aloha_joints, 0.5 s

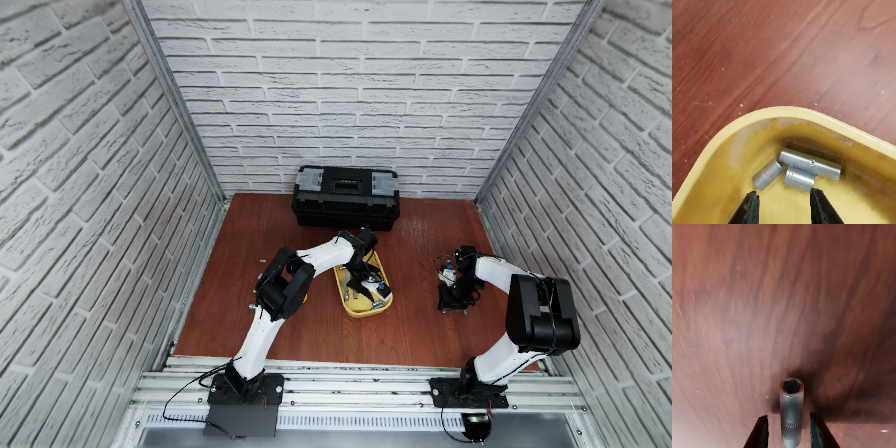R joints -5 96 52 -51 -10 -6, 244 -301 19, -9 17 -98, -1 -99 -17, 24. L joints -41 128 98 -54 37 97, 267 -65 55, -34 -50 -79, -67 72 -17, 32. Camera -113 66 891, 63 0 -78, 1 -100 1
[-0.721, 2.229, 1.707, -0.940, 0.644, 1.688, 0.35, -0.090, 1.677, 0.906, -0.895, -0.172, -0.102, 0.26]

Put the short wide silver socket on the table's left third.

[-0.724, 2.294, 1.683, -0.904, 0.634, 1.685, 0.34, -0.090, 1.677, 0.906, -0.895, -0.172, -0.102, 0.26]
